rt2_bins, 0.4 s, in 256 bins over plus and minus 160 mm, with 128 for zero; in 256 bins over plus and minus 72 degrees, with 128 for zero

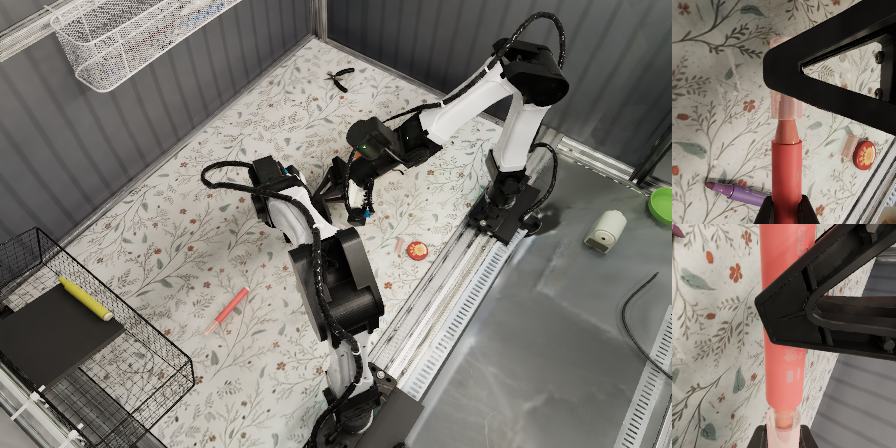R 309 -7 114, 54 60 -59, 42 42 81, 14. L 262 50 120, -9 -56 -82, -60 -63 50, 14. Camera -95 497 998, 32 -44 -84, -81 -59 0

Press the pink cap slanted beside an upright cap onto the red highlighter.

0 111 143 129 131 131 137 255 144 119 138 123 118 129 255
